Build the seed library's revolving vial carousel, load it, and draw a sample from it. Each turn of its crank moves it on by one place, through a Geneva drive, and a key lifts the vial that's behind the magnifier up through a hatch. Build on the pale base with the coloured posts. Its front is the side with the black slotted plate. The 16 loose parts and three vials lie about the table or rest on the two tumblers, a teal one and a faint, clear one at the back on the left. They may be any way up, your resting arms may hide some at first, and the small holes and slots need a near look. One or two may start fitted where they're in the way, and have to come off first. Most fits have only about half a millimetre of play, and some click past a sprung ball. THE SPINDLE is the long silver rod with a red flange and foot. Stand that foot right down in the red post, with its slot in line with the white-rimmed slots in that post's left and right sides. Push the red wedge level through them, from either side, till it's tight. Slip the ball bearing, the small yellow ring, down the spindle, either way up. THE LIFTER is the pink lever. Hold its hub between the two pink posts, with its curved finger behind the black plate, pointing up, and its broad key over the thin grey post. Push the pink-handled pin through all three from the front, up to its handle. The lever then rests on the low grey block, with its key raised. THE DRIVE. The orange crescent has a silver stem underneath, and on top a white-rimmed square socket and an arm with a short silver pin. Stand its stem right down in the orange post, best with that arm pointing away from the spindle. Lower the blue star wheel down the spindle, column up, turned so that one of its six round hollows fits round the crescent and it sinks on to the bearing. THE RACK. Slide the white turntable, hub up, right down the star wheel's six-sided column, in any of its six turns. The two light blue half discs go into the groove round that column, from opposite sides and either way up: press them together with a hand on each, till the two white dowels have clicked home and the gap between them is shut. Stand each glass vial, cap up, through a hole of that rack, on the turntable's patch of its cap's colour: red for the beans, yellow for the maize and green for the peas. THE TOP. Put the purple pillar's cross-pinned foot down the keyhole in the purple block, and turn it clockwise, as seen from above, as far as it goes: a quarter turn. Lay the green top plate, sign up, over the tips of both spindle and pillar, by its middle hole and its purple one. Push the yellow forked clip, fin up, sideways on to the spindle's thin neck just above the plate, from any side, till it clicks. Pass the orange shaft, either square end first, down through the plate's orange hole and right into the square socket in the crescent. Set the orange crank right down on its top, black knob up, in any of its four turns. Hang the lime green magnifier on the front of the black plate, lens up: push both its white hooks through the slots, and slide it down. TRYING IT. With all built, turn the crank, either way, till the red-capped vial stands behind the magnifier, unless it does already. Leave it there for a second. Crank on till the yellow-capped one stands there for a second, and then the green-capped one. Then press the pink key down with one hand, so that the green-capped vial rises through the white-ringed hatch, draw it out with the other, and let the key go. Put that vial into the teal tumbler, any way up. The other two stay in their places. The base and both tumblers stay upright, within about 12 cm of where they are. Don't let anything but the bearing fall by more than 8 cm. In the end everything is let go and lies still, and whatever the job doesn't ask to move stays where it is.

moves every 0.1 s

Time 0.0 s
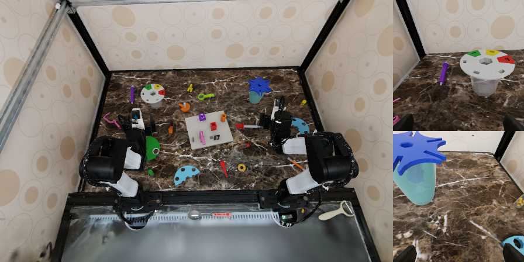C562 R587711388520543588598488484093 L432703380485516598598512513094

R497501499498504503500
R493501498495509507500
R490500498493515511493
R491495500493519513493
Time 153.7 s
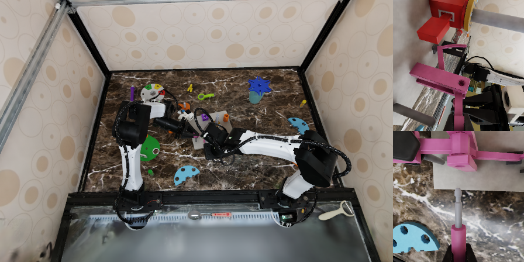C562 R508716337469593520594527520012 L497709357592524469528405510009

R500499506
R500499506
R500499505
R501499504
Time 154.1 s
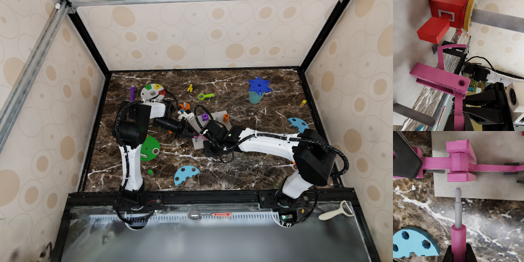C562 R507715340469593521594527520012 L497709357592524469528405510009

R501500502
R502501498
R501501497
R501501497
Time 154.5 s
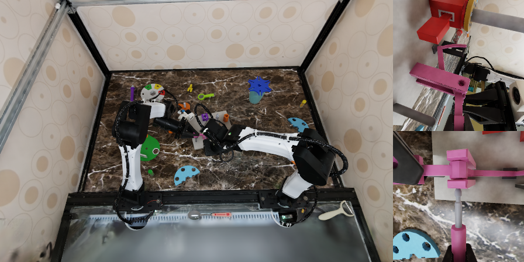C562 R507715341469593522594527520012 L497709357592524469528405510009

R501501497
R502502496
R502501496
R501501497
R501501498
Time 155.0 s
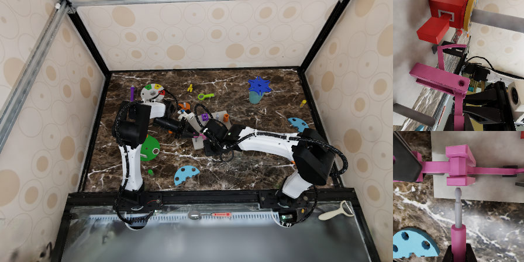C562 R507715341469593521594527520012 L497709357592524469528405510009

hold
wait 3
R500500502
R500501504
R499501506
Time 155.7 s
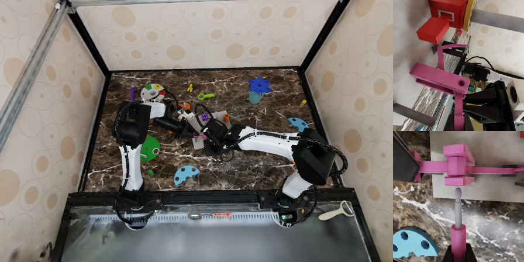C562 R508715341469593520594527520012 L497709357592524469528405510009

R498500507
R497499508
R496498509
R496498512
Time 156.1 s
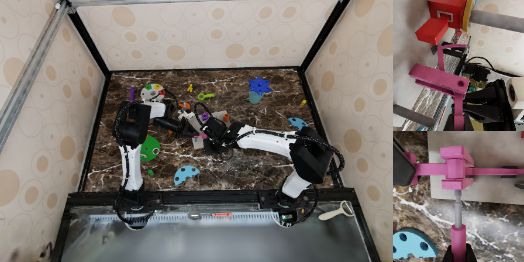C562 R508716342470594518594526520012 L497709357592524469528404509009

R495498514
R496497515503501501490 L500500498
R495496518504501502490 L500500497
R495495520505502502490 L500500497
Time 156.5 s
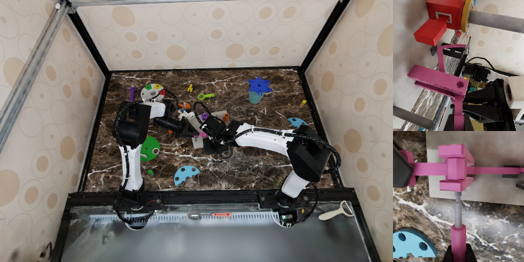C562 R508716342471594515594526521012 L497709358592524470527404508009

R494494522505502502490 L500500497497500501493
R494493524506502502490 L500500496497500501493
R494492526507503503490 L500500496497500501493
R493492528508503503490 L500500496497500501493
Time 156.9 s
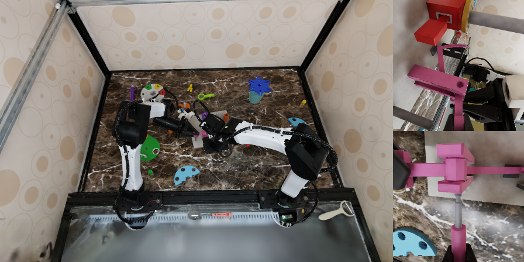C562 R508717342471595511594526522012 L497709358592524470527404509009

R493492531509504503490 L500501496
R493492531509504503490 L500500496
R500500500500500500490 L500501496
L499501496
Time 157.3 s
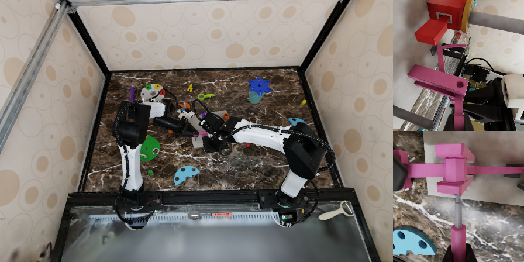C562 R507717343472596509594525522012 L497709358593524470527404509009

L499501496
L499501496
R500498496503503501490 L499501496
R499496492505505502490 L499501496
R500495492506505502490 L499500497
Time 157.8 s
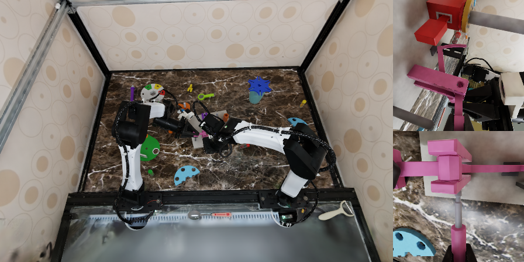C562 R508717342473596510595525521012 L497709358593523471527404509009

R499491492507506504490 L499500498
R498490494507506504490
R499491494507506504490
R499493495505505503490
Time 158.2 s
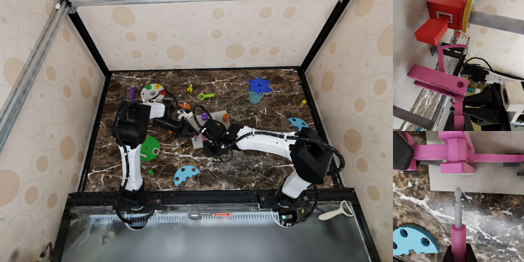C562 R507716339471594516595526519012 L497709357593523470527404510009

R500496501504505502490
R500497506503504502490
R500499507502503502490
R500499506
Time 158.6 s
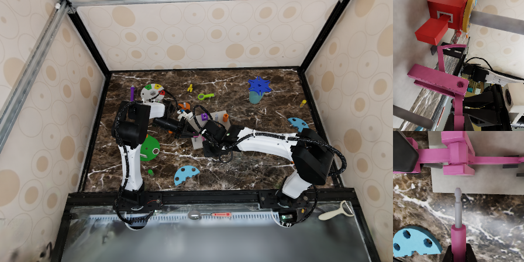C562 R507715339470593519595527518012 L497709357593523470527404511009

R500499503
R500500502
hold
hold
hold
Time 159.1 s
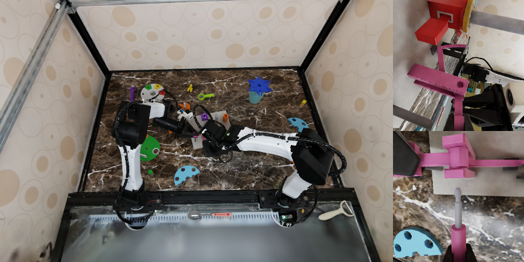C562 R506715340469593519595528517012 L497709357593523470528405511009

hold
hold
R502501500
R502500500
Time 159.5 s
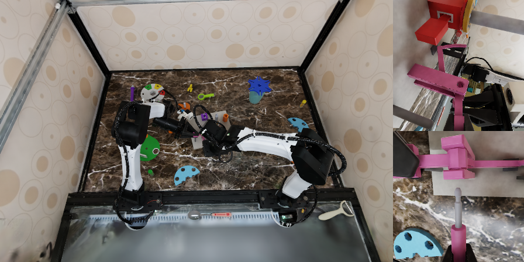C562 R506715340469593520595528517012 L497709357593523470528405511009

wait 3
R499498503501500501490
R497497505502501501490
R497497506
R497497505
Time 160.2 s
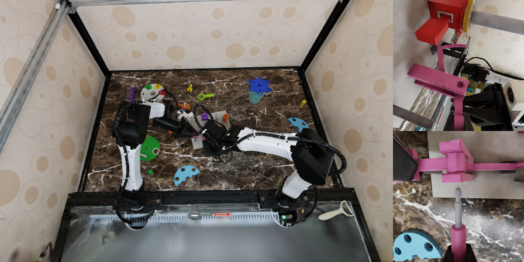C562 R507715341469593521595528516012 L497709357592524470528405511009

R497497504
R497498503
R497498503
R497498503
R497498503
R497498502
R497498502
R497498502
R497498502
R498498501
R499500501
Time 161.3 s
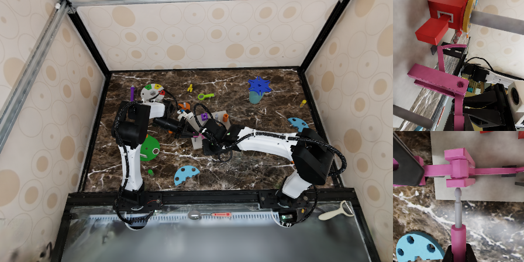C562 R506714341469592522595528516012 L497709357592524470528405511009

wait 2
R500502501
R500503501
R499503502
R499502502
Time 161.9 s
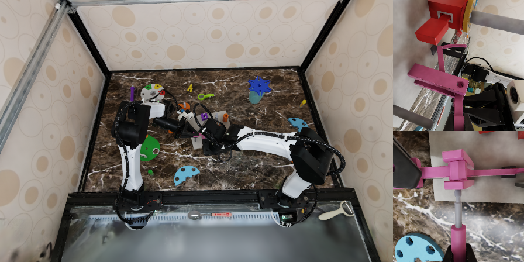C562 R506715342469593522595528516012 L497709357592524470528405511009

R498501503500501500490
R498501503
R499501502
hold
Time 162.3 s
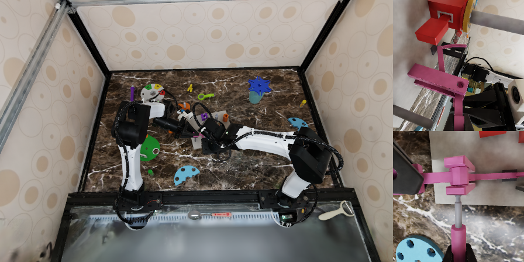C562 R505715343469592522595528515012 L497709357592524470528405511009

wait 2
R500501502
R499500504500501500490
R499500506
R500500507
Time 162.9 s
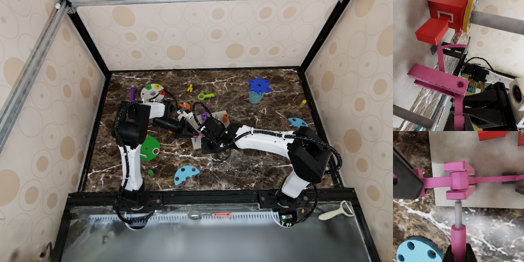C562 R505715344469593522595528515012 L497709357592524470528405511009

R500500508500499500490
R500500511
R499500514502498500490
R500500500500500500490
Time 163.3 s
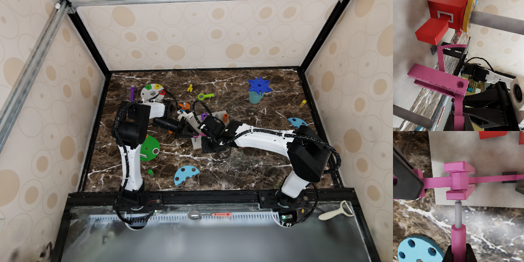C562 R505715344469593520595528515012 L497709357592524470528405511009

R500500500500500500490
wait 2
R500500503 L500499501
R499500505 L499497501
R499499506 L499497501
R499499508501501501490 L499497501
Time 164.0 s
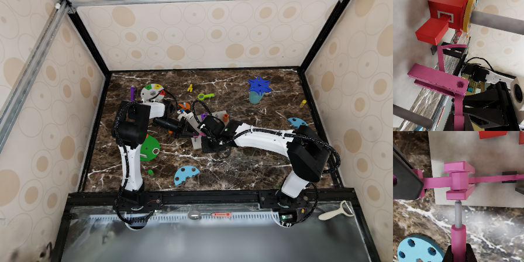C562 R505715344470593519595528515012 L497709357592524470528405511009

R498500511 L499497500
R499500513502500501490 L499497500
R499500516503499501490 L499497500
R499501519504498501490 L500498500
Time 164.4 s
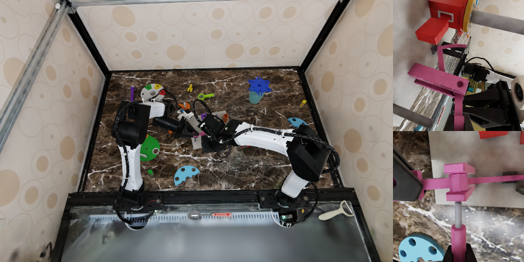C562 R505714344469594518595528515012 L497709357592524470529405511009

R498501520505498501490 L500498500
R498501522506498501490
R498500521505499500490
R500499515504499499490
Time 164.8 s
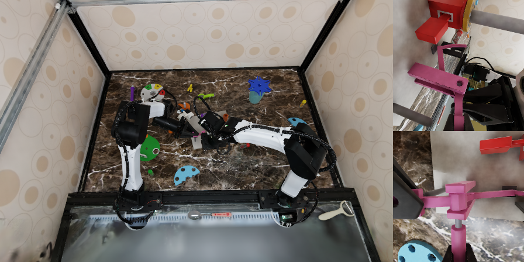C562 R505715348468593519594529517012 L497709357592524470529405511009

R499499515503499500490
R499499517503500500490
R499499517504500501490
R499499516504501501490
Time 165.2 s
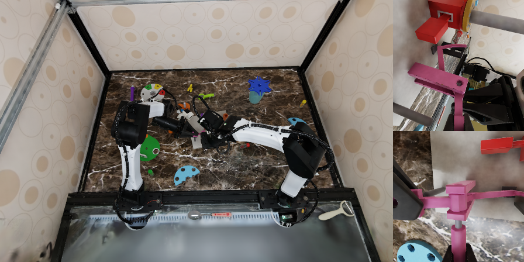C562 R505715348469593517594528518012 L496709357592525470529405510009

R499499515504501501490
R499499515504501501490
R499498515504501501490
R499499515504501501490
R499499515505501501490
R499499515505501501490
R499498515505501501490
R499497517505501501490 L501499498
R500496520506501502490 L501499496
R500494522507501502490 L501499495
R500493524507501502490 L502499494
R500493523508502502490 L502499494
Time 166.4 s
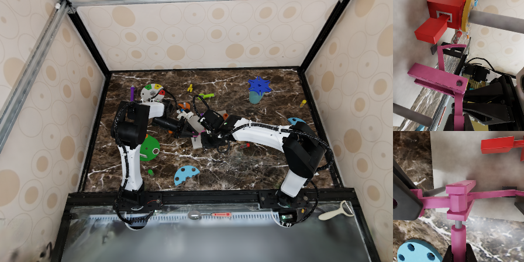C562 R505715348469593517594528519012 L496709357592524471528404509009

R500493523508502502490 L502499494
R500493523508502501490 L501499494
R499493523508502501490 L501499494
R499493523508502501490 L501499494
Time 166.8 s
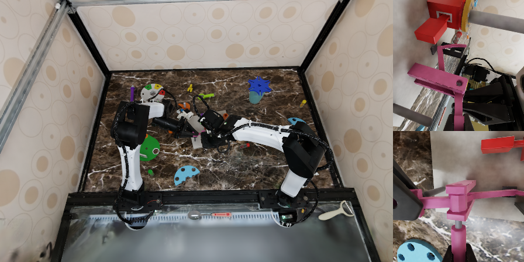C562 R505715348469594516594528519012 L496709357592524471528404509009

R499493523508502502490 L501499494
R499493523508502502490 L501499494
R499493523508502502490 L501499494
R499493523508502502490 L501499494
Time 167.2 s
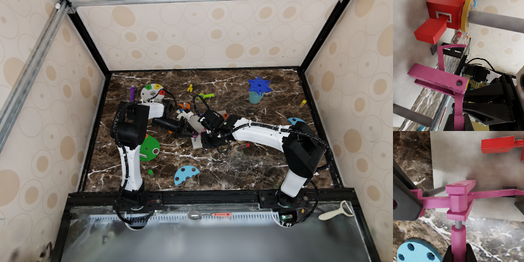C562 R505715348469594516594528519012 L496709357593524471528404508009

R499493523508502502490 L501499494
R497490526510503503490 L501499494
R495486528511503504490 L501498494
R493483531512504506490 L501499494
R491479534513504507490 L501499494
R492479533513504507490 L501499494
R492479533513504507490 L501499494
R492479533513504507490 L501499494
R491479533513504507490 L501499494
R492480533513504507490 L501499494
R492479533513504507490 L501499494
R492479533513504507490 L501499494
R492479533513504507490 L501499494
R492479533513504506490 L501499494497501501493
R492480533514504506490 L501499494497501501493
R493484527511504505490 L501499496
R495487521509503504490 L501499497498501501493
R496490517507502504490 L501500498
R496490517507502503490 L501500498
R497492514506502503490 L500500498499500500493
R498494511505502502490 L500500499
R498495509504501502490
R499497507503501501490 L500500500
R500498504
R500500502501500501490 L500501501
R500500501
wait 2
R501500502501500500514 L500501501500500500517
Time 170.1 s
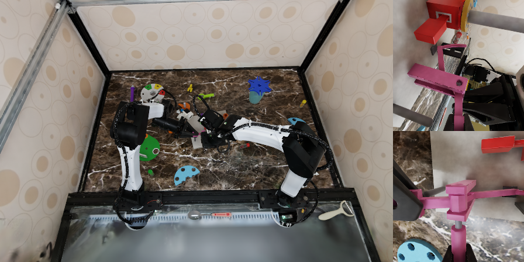C562 R505715348469594516594528519013 L496709357593524471528404508010

R500500502501500500514 L500501501500500500517
R500500501501500500512 L500501501500500500514
R502501498 L499502506503499500500
R502502496 L499502507504499499500
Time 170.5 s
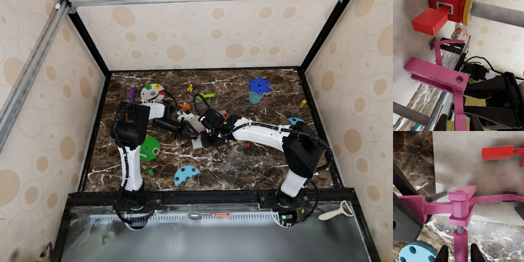C562 R504714350468593518594529519025 L497708356592524470529405512024

R503502496 L499502507504499499500
R503502496 L500502506504500500500
R502502496 L500502505503500500500
R502502496 L500501504
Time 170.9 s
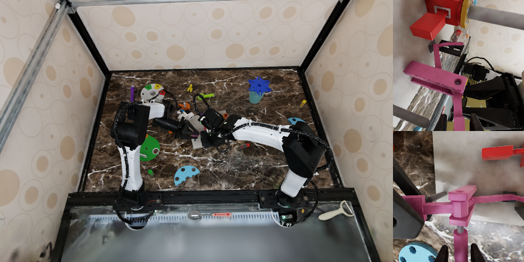C562 R504714350468593518594529519025 L497708357592524470528404510024

R503502496 L499502503
R503502497 L499502502
R503501497 L499502501
R501500498 L499502500
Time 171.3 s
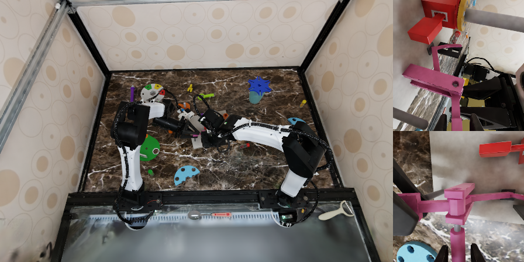C562 R505715349469593517594528518025 L497708357592524470528404508024

L499503500
L499503500
L499502500
hold
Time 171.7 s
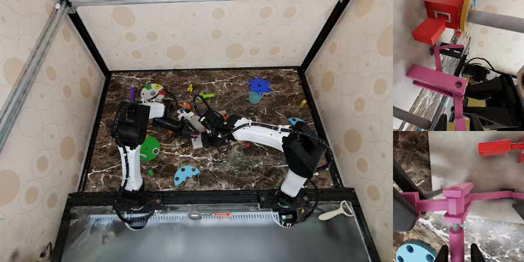C562 R505715349469594517594528518025 L497709357592524471528404508024

hold
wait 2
R500499495
R501500491
R501499489
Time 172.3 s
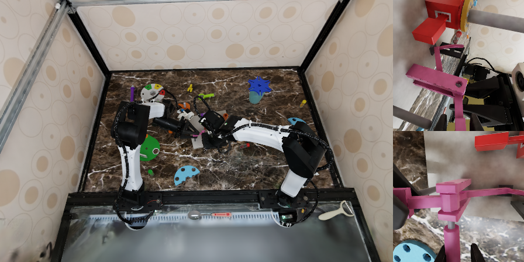C562 R506716347470594516595527519025 L497709357592524470528404509024

R499496490
R497494492502501503500
R498494493502502502500
R497495494502502502500
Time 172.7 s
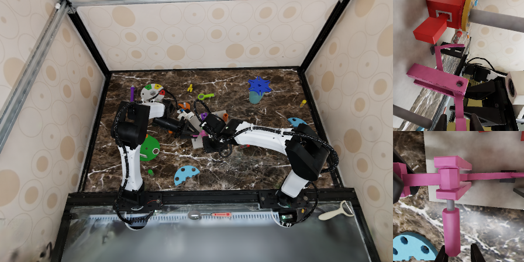C562 R507716343470594515594527520025 L497709357592525470528405509024

R496494495502503502500
R497495498502503502500
R498495501502503502500
R498495503502502502500
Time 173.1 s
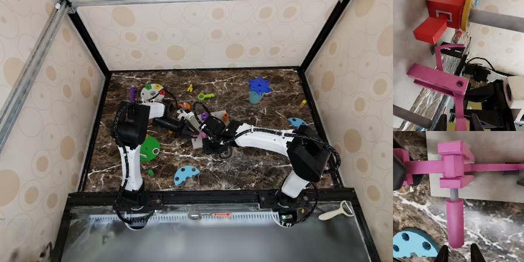C562 R507716342470594515594527519025 L497709357592525470528405509024

R498495504503502502500
R497495504503502502500
R497495504503502502500
R496495504502502502500
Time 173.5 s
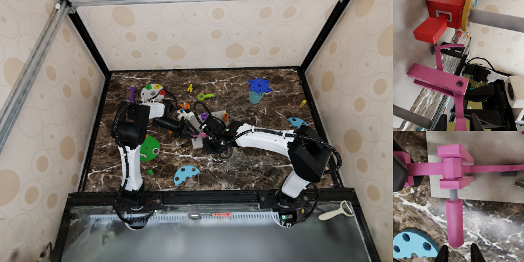C562 R507715342469594516594528519025 L497709357592525470528405509024

R497497503
R498498501
R498498501
hold
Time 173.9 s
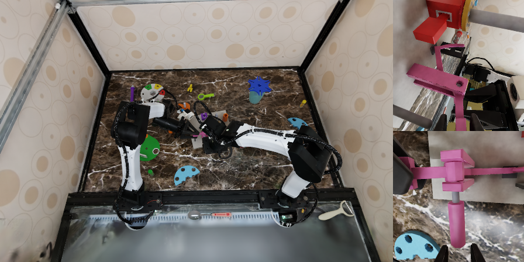C562 R506715343469593517594528518025 L497709357592525470528405509024

R499499500500500500475
R499499501500500500475
R499499500500500500491
hold
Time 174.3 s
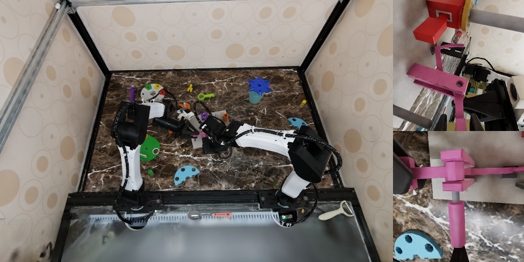C562 R506715342469593517594528518000 L497709357592525470528405509024

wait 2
R499499503
R498499505
R498499508
R499500509
R500502508
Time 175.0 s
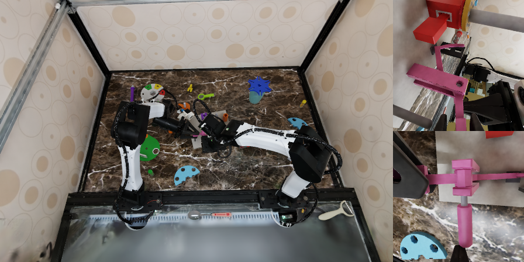C562 R505713344467593518594530518000 L497709357592525470528405509024

R501504508
R502506508
R502507509499498498500
R503509508498498497500
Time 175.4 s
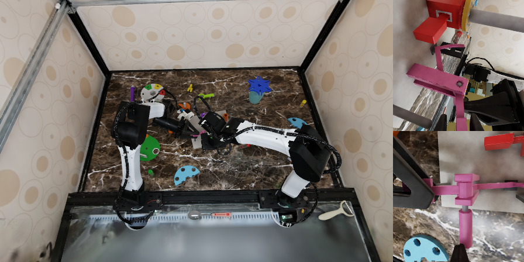C562 R504712346466592520594530518000 L497709357592525470528405509024

R502509507498498497500
R502509505497498497500
R503510502497498497500
R503511500497499497500
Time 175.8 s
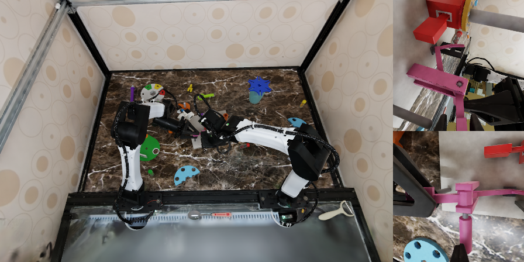C562 R504711348466592520593530518000 L497709357592525470528405509024

R503511499497499497500
R503511499497499497500
R503511499497499497500
R503510499497499497500
R505510498497499497500
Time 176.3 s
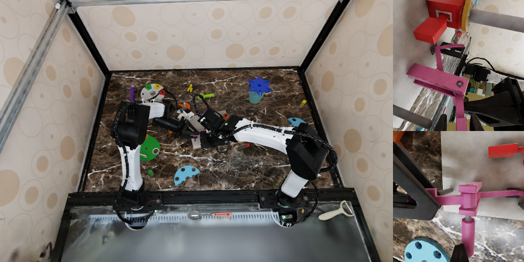C562 R503712348466592519593531519000 L497709357592525470528405509024

R506509498498500497500
R507507498498500497500
R508506498499500497500
R508505499499501497500
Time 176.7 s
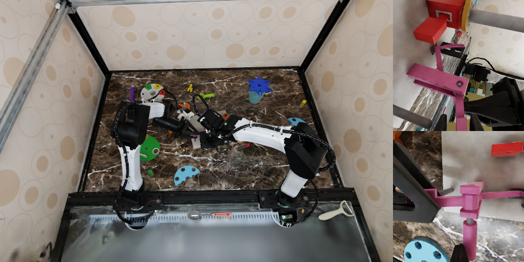C562 R503713348465592518593531520000 L497709357592525470528405509024

R508505499499501497500
R507505499499501497500
R507505499499501497500
R507505499499501497500
R507505499500501497500
R506504499
R500500500500500500500
R500500500
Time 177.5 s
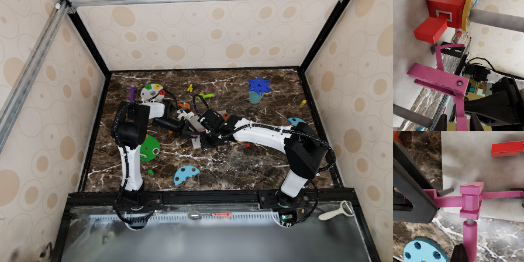C562 R503713348465592517593531520000 L497709357592525470528405509024

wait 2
R499491498 L491498503500498500500
R497482495 L482495506500497500500
R497479496501495498514 L472492512501497503500
R496476498502489497508 L467492515501499505500
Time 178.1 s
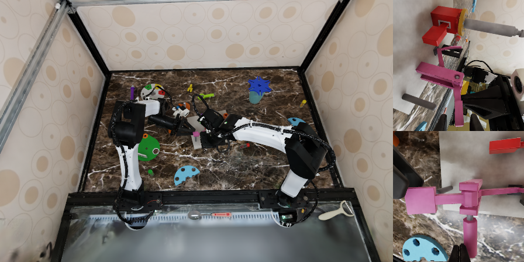C562 R504712347468594515594528521006 L491706362593526475528404506024

R494477500504482496510 L476497515501498513500
R492478502505477497500 L486505512499497519500
R485477505506474499511 L494509511499494524505
R481475506506471501508 L497505519503492525505
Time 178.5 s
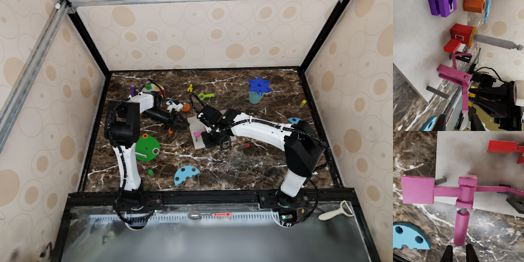C562 R508710347477597511591517538018 L486706368589541480543410506028

R479474506506470502512 L498502524505490526505
R479475506506470502508 L498505527505489527500
R479477504506470502512 L497506530505488527500
R479478504505470502508 L497505532506487527500
